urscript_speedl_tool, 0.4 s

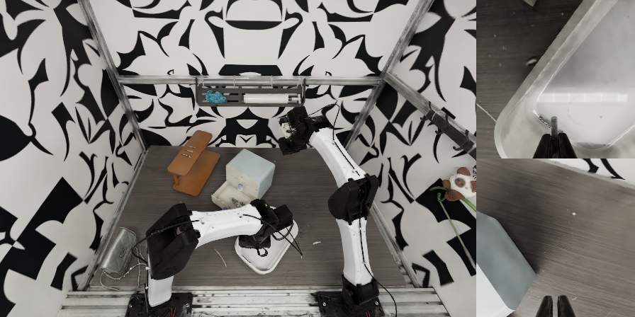R 212 607 638, -15 88 45, 95 0 31, 3. L 60 740 299, -10 98 17, 99 11 -3, 4. Camera 820, 2 72 69, 100 -2 0

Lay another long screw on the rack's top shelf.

speedl(in_tool([0.000, 0.000, 0.000, 0.00, 0.00, 0.00]), a=5) # right
rq_move(246) # right
speedl(in_tool([0.000, -0.001, -0.002, 0.00, 0.01, 0.00]), a=5) # left
rq_move(255) # left
